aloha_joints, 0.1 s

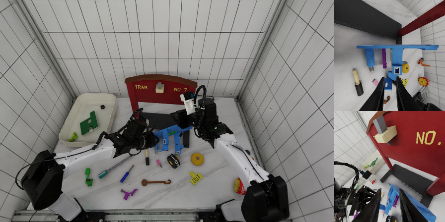R joints 17 79 64 -11 -28 10, 378 -105 268, 62 68 -39, 59 -73 -35, 35. L joints -43 93 63 -14 6 -49, 320 -9 132, 45 -55 -70, -8 -81 58, 22. Camera -120 -62 880, 64 0 -76, 0 -100 0
[-0.743, 1.624, 1.096, -0.252, 0.100, -0.851, 0.24, 0.303, 1.375, 1.114, -0.190, -0.492, 0.166, 0.38]

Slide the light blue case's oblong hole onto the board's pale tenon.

[-0.736, 1.624, 1.121, -0.197, 0.097, -0.865, 0.24, 0.303, 1.375, 1.114, -0.190, -0.492, 0.166, 0.37]
